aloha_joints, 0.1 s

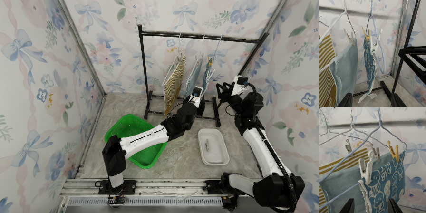R joints -2 69 63 10 -21 7, 411 -260 421, 94 32 6, 33 -94 -9, 39. L joints -62 101 92 12 -34 -2, 339 -125 410, 88 -48 3, -48 -88 6, 43. Camera -119 76 893, 63 -1 -78, 0 -100 1
[-1.076, 1.766, 1.610, 0.207, -0.588, -0.028, 0.47, -0.038, 1.203, 1.106, 0.171, -0.362, 0.121, 0.42]

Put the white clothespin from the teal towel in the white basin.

[-1.103, 1.931, 1.811, 0.176, -0.703, -0.019, 0.47, -0.046, 1.256, 1.142, 0.202, -0.411, 0.116, 0.41]
